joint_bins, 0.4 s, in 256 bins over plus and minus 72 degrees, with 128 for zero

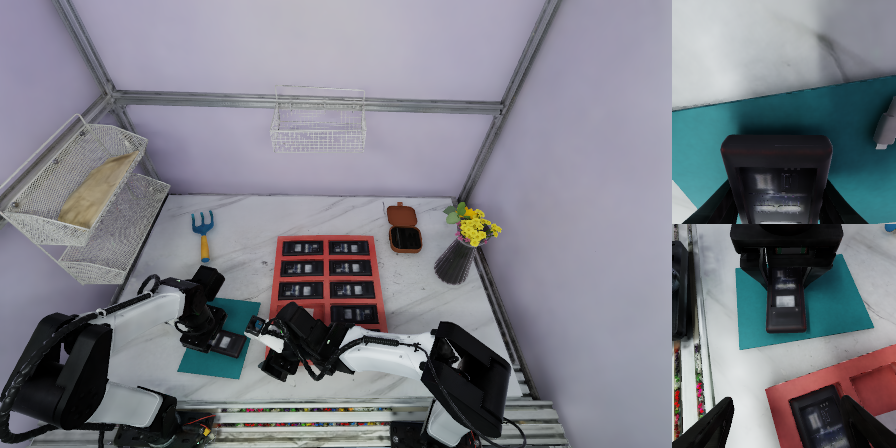R joints 64 93 51 -3 -8 -10, 163 87 86, 16 68 -72, 97 -23 0, 80. L joints -12 84 41 -48 -1 -89, 204 258 19, -1 1 -100, 97 -23 -1, 55. Camera -98 -54 862, 65 0 -76, 3 -100 3

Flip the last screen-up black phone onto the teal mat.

128 128 128 128 128 128 216 129 128 129 127 129 129 216
